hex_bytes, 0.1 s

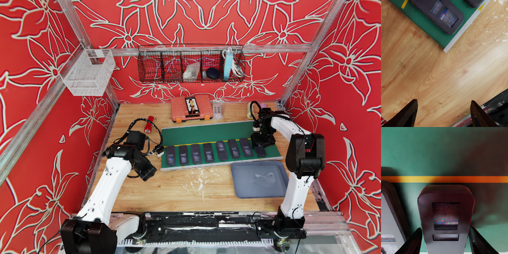R 361 820 489, 0 100 -3, 100 0 10, 61. L -209 724 319, 8 98 20, 70 9 -71, 66. Camera 864, -2 79 61, 100 2 0

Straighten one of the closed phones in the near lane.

7CB7F177280080080056B80080080080080080047C
